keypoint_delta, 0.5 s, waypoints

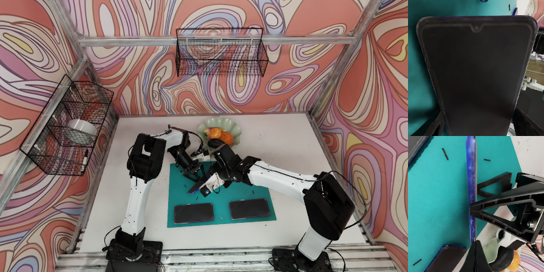R 34 786 415, -40 84 36, -63 -54 56, 1. L -24 844 419, 61 55 -57, 43 -83 -35, 76. Camera 888, -1 78 62, 100 1 0

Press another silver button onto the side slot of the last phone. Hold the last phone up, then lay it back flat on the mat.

R498509501495497504501501499 L500497501492518507507487496
